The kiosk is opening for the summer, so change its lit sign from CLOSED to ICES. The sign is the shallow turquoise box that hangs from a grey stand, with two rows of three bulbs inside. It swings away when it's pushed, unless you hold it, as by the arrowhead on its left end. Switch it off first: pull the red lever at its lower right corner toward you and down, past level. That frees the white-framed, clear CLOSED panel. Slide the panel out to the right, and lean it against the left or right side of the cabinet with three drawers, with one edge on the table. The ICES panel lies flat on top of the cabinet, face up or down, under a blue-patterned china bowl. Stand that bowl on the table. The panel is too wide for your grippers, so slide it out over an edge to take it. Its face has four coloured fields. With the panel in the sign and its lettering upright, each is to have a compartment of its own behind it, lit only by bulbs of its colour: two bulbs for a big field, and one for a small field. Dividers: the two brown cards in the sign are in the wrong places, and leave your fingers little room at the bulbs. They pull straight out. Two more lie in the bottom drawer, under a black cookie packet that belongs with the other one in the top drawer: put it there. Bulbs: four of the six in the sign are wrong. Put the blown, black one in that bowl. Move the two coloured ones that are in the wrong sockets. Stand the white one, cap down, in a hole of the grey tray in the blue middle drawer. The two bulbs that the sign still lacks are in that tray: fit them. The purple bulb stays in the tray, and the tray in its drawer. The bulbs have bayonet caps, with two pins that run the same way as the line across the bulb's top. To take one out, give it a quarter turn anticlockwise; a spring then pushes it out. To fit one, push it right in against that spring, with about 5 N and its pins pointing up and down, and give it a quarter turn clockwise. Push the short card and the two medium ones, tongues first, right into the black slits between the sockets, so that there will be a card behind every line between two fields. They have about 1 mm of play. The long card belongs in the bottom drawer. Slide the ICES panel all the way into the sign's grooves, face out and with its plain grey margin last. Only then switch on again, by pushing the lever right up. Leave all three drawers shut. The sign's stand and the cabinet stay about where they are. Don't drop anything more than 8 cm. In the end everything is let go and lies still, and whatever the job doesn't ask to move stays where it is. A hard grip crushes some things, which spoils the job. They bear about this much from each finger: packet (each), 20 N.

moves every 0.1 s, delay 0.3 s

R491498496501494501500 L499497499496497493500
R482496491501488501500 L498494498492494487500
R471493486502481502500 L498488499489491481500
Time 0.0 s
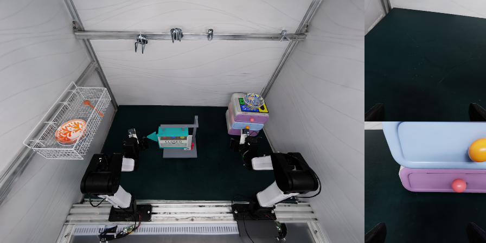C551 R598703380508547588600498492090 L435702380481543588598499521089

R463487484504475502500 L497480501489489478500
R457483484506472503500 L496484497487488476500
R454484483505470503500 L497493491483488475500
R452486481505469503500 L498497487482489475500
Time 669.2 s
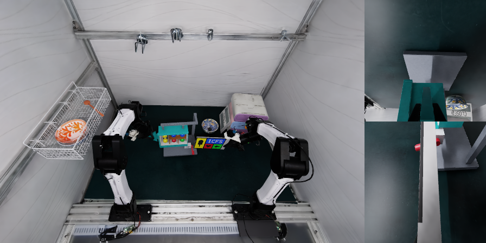C551 R567690358421562502500497600004 L465687370542591500493504600010

L500500503
L500500503
L500500502
L500500502
L500500502
L500500502
L500500502
L500500502
L500500502
L500500502
L500500502
hold
L500500502500500500490
L500500501500501500490
L500500501500502500490
L500500501501503500490
L500500502501504500490
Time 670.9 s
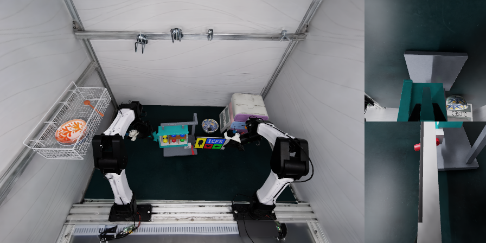C551 R567690358421562502500497600004 L465687369542591499493504600010

L500500502502506500490
L500500502502507500490
L499500502503508500490
L499500502504508500490
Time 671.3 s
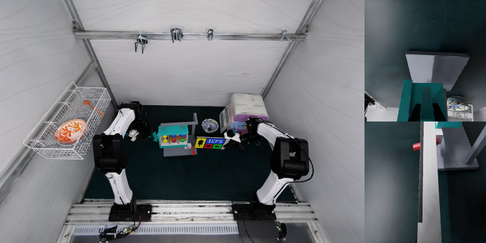C551 R567690358421562502500497600004 L465687369542591497493507600010

L500500502504508500490
L500500502504508500490
L500500502504508500490
L500500502504508500490
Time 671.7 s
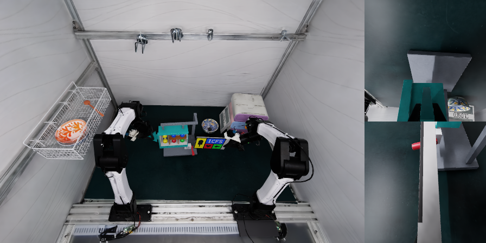C551 R567690358421562502500497600004 L465687369542591496494507600010

L500500501504507500490
L500500500503507500490
L500500499503507500490
L500500498502506500490
L500500497502506500490
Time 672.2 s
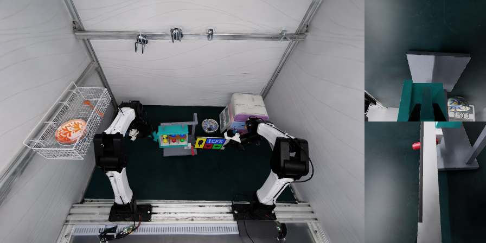C551 R567690358421562502500497600004 L465687370541591496495506600010

L500500496501505500490
L500500495500505500490
L500500495500504499490
L501500494499504499490
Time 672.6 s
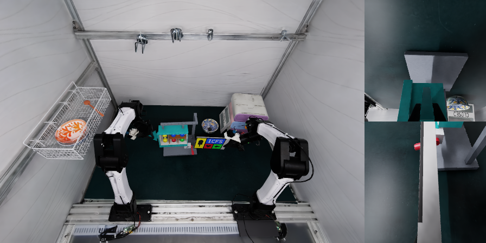C551 R567690358421562502500497600004 L465687371541591498496504600010

L501500493499504499490
L501500493498503500490
L501500492498503500490
L501500492498503500490
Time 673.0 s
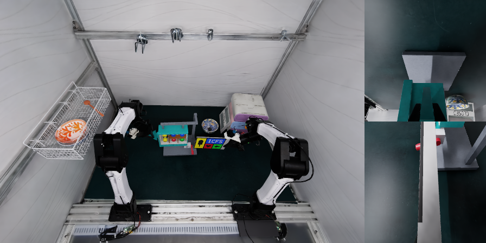C551 R567690358421562502500497600004 L465687372541591499497502600010

L501500492498502500490
L501500493498504500490
L501500493498505500490
L500500493498506500490
L500500493497506500490
L500500493496506500490
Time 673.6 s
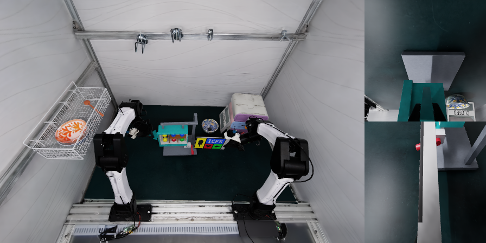C551 R567690358421562502500497600004 L465687372541591500499501600010

L500500492496505501490
L500500492496504501490
L499500492496502501490
L499500492496502501490
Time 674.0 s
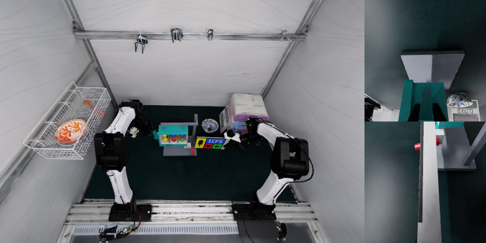C551 R567690358421562502500497600004 L465687373542591499503500600010

L499500492496501501490
L499500492496501501490
L499500492496500501490
L499500493497498501490
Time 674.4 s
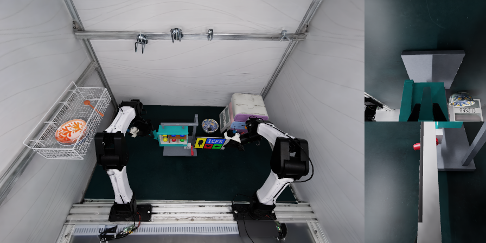C551 R567690358421562502500497600004 L465687373543590498505500600011

L499500493498496501490
L499501493498494501490
L499501493499492501490
L499501493498492501490
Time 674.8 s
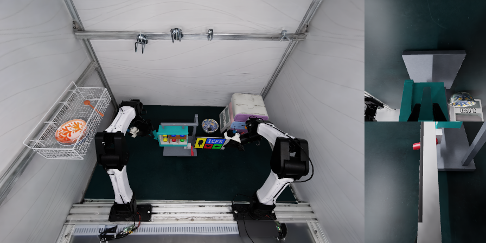C551 R567690358421562502500497600004 L465687372543590497505501600011

L499501492497492501490
L499501492496493501490
L499501493496493501490
L499501492496493501490
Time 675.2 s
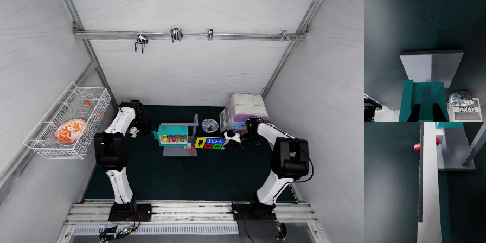C551 R567690358421562502500497600004 L465687373543590500505498600011

L499501492496493501490
L499501492496493501490
L499501492496493501490
L499501492496493501490
L499501492496493501490
L499501492496493501490
L499501492496493501490
L499501492496493501490
R496496503499500502497 L499501493496493501490
R492493505498501503497 L499501494496493501490
R490491506497501504497 L499501494496494501490
R489494507497500504497 L499501495496494501490
R490498507496500504497 L499501496496494501490
R492502506496500503497 L499501496496494501490
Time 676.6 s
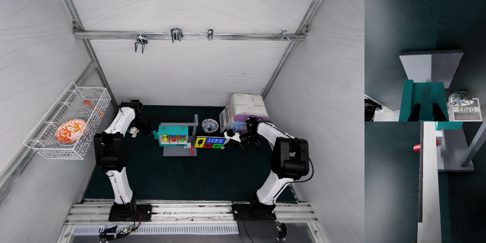C551 R566689359421561502500496600004 L465687373543590500505498600011

R493505505495499503497 L499500496496495501490
R493506506496499502497 L499500497496495501490
R492505508496498503497 L499500498496495501490
R493505506496498502497 L499500498496495501490
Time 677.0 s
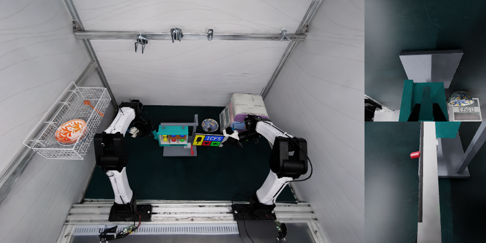C551 R564687361420559502499496600004 L465687373543590500505498600011

R495505503497499502497 L499500498496495501490
R496504500497499502497 L499500498496495501490
R497504499497500502497 L499500499497495501490
R497504499497500501497 L499500499497495501490
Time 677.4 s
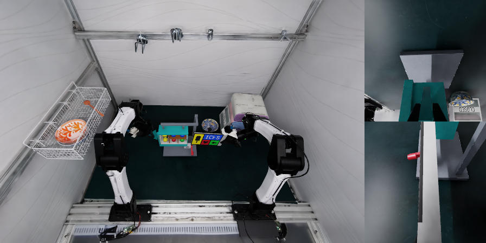C551 R563688363419559500498497600004 L465687373543590500505498600011

R497504499497500501497 L499500499497495501490
R497504499497500501497 L499500500498496501490
R498504499 L499500501499497501490
R499502500 L499500502
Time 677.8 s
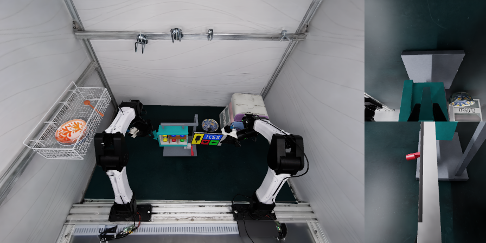C551 R562688363419558500498497600004 L465687372542591498504500600011

L499500503
L500500503
L500500503
L500500503
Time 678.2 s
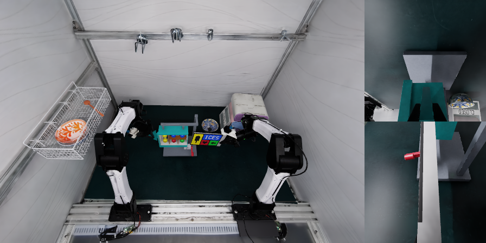C551 R562689363418557499498499600004 L465687371542591497502502600010

L500500503
R497502500499499500497 L500500503
R495503499 L500500503
R492504499498499501497 L500500503
